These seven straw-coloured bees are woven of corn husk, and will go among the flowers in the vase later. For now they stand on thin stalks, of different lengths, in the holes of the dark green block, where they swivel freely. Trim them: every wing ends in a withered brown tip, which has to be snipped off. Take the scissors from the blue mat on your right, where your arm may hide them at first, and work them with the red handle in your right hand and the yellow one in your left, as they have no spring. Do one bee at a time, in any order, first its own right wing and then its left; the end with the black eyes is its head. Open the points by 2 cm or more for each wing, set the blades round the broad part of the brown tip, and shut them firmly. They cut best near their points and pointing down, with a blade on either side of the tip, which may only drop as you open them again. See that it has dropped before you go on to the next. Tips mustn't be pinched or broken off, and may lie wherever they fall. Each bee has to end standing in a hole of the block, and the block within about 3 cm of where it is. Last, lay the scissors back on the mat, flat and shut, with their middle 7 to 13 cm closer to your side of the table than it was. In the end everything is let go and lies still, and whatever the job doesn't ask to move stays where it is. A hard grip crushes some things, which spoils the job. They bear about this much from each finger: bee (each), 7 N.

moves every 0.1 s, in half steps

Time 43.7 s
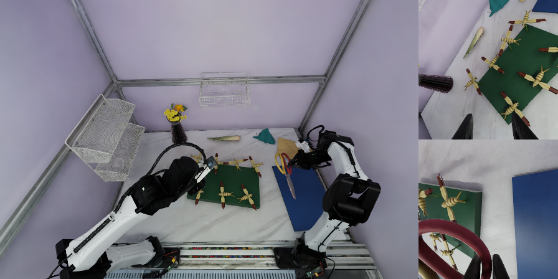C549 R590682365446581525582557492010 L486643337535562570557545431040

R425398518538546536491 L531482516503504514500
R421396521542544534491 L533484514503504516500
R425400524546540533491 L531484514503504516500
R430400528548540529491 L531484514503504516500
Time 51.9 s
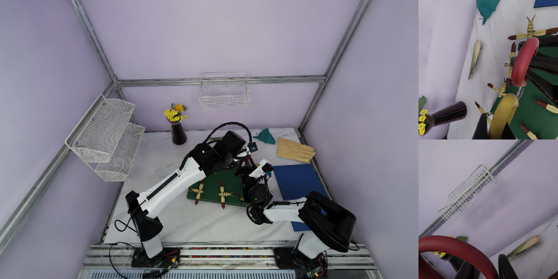C549 R534658364501478598575565513022 L516647360526569567532559426011

R491520514491498483500 L500492506
R491522510491498483500 L500492506
R492522508491498485500 L500492506
R492522508491498485500 L502494504
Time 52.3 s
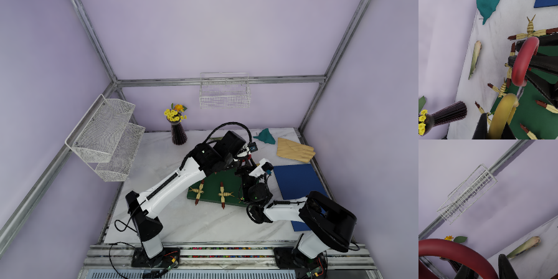C549 R534658365501479598576564513022 L516647360526569567532559426011

R492522508491498485500 L502494504
R492520508491498487500 L502494504
R494518506493500490500 L502492504
R496512502494500492500 L502494504
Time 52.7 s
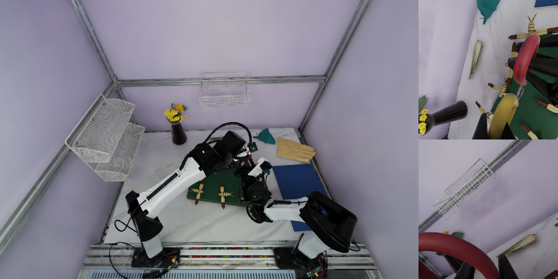C549 R533659366499482598578561512022 L515647360526569567532560426011

R498508500 L502494504
R500506500 L502494504
L504494502
L504494502
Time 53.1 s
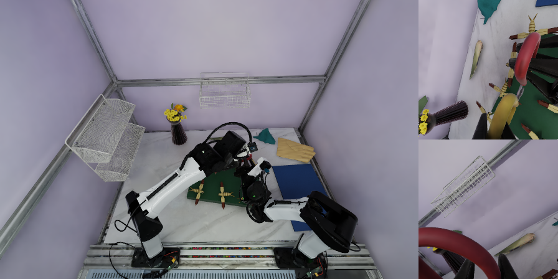C549 R533660366499483599579560511022 L516647360526569568532560427011

L502496502
L502496502
L502496500
L502496500
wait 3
R502500496
R502500492
R503500490500500502500
R505500486
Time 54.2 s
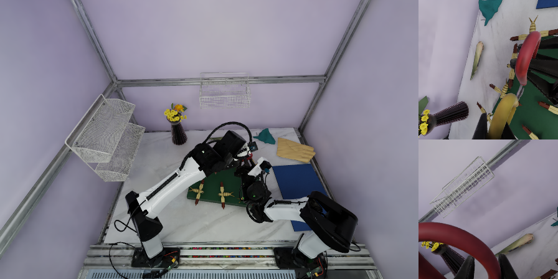C549 R534660366500483599580560510022 L516647361527568568532560427011

R503502486
R503502488
R502500492500498504479
R502500492500498504479
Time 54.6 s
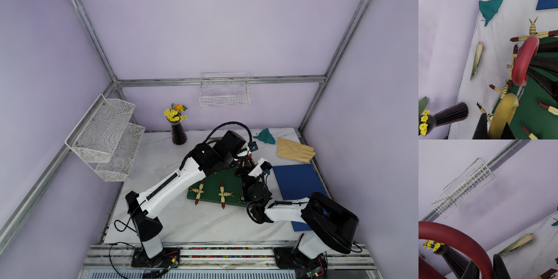C549 R534659365500482598579561511010 L516646361527568568533560427011

R500502492498498502490
R502510496496500500491
R502510496496500500491
R500508496498500500491
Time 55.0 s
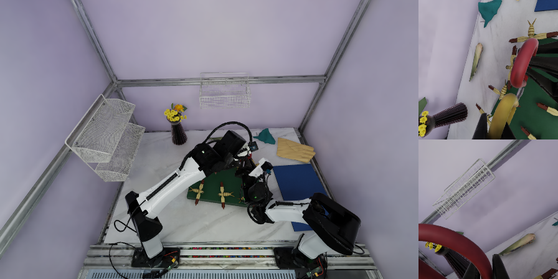C549 R534659364500482598578561511010 L516646360528568568533560427011

R500502498 L496496502
R500494498496500496491 L494490502500498498490
R510478503496498494491 L496474506499498490490
R516462509494498492491 L499462512497498484490
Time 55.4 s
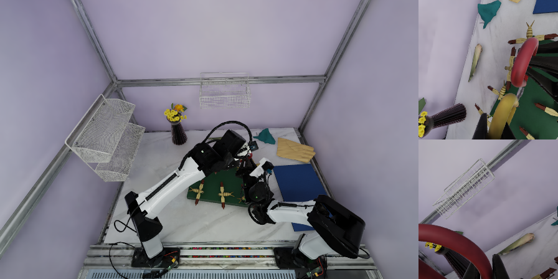C549 R535657364499483599578561511010 L517645360530568567534558426011

R534464532492496492491 L510464535495498474490
R541474554491494487491 L519480557494498468490
R535498556489494483491 L519504561492496473490
R539516560485494479491 L526524568490496473490
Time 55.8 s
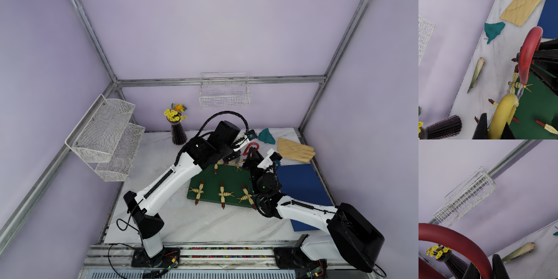C549 R541651369497484599579560512010 L520639365541563566543550425011

R544516565483494481491 L528528572490496471490
R545508559487496483491 L526518564492498471490
R547504561487496485491 L528516566494498470490
R547508559487498485491 L528520564494498470490
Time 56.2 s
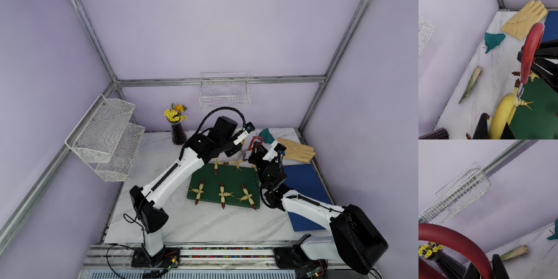C549 R548651378493489599582557512010 L524641373549559564551540424011

R549508557487498485491 L530524564494498470490
R536512542489500487491 L523524549495500478490
R530516538489500489491 L519526545495500482490
R526516538491500489491 L518526543495498484490
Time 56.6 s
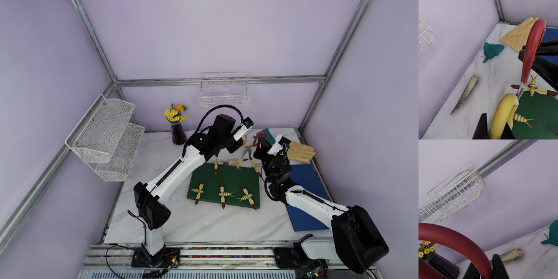C549 R554650383492493599583554511010 L527642378556555562555532423011

R530514540493502490491 L517524545497498484490
R526514536493502490491 L518524543497498484490
R524512531493502490491 L516522539497500486490
R522508529492502492491 L514518537497500486490
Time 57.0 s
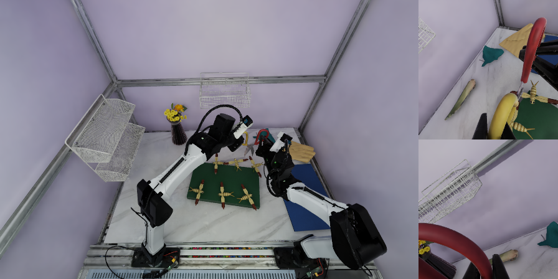C549 R556651386491495599584553510010 L529644382559553561557527422011

R522508529494502492491 L514518535499500488490
R520508529494502492491 L512518535499498488490
R522508529494502492491 L514518535499498488490
R519508525496504492491 L510518531501498490490
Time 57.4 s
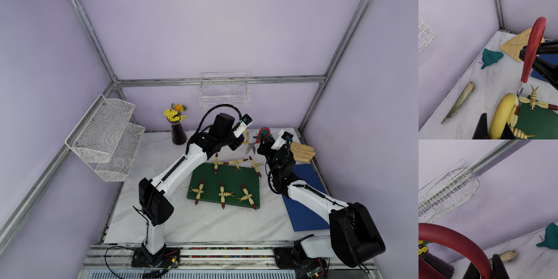C549 R558651388490497599584553510010 L530644384560551561559524423011

R515508519496504492491 L508516529500500492490
R511508517496504492491 L507516524500500494490
R513506515498504492491 L507512522
R513504515498504492491 L507512524
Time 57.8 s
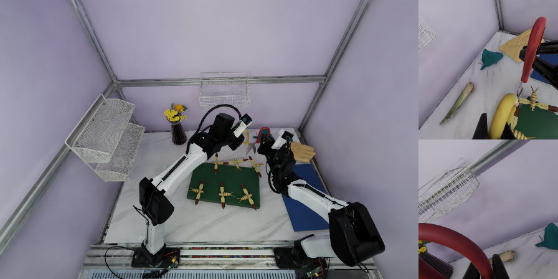C549 R558651389490497599585552510010 L530645384561551561559523422011

R513506515498504492491 L507512524
R511506513498504494491 L505512520
R506502508 L501506514
R504498504 L500502508
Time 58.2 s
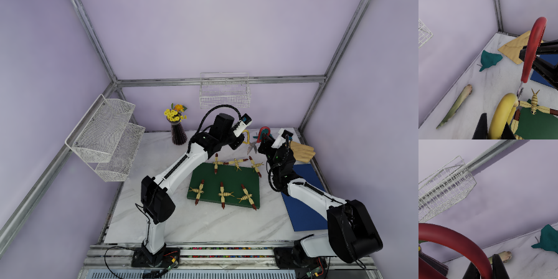C549 R559652390491498600586550509010 L531646386563550560559521422011

R502498502 L500498506
L498500504
L498502504
L498502504
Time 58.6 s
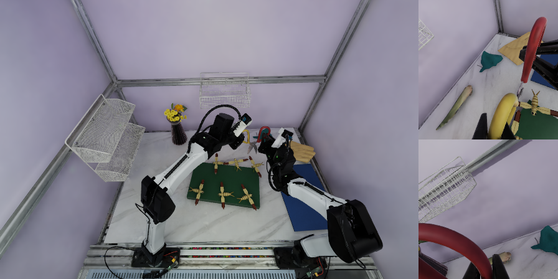C549 R560652391491498600587549509010 L531646386563549560559521422011

L498500504
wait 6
R502506500 L498512502
R502512502502500504491 L500524502500500502490
R502538504502500506491 L500548506
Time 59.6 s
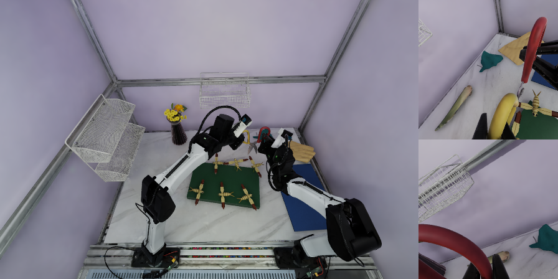C549 R560654391492500600587549507010 L531649387563549561559521422011

R502556504504500508491 L498564506
R504568502505498510491 L500576504
R508562500509498513491 L502570502
R506530498512498507491 L504542500506502504490
